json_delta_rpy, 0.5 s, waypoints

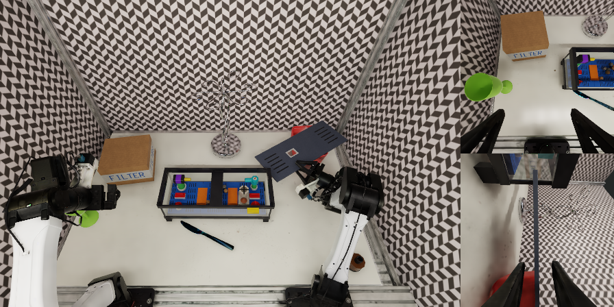R 458 -308 93, 59 81 0, -3 2 100, 41. L 237 346 265, 57 0 -82, 0 -100 0, 95. Camera -119 -37 889, 63 0 -78, 0 -100 -1

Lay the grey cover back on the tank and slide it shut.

{"right": {"position": {"x": 3.4, "y": -2.3, "z": -2.6}, "rotation": {"roll": -0.4, "pitch": -0.3, "yaw": -1.7}, "grip": 0.00}, "left": {"position": {"x": 0.1, "y": 0.0, "z": -0.2}}}
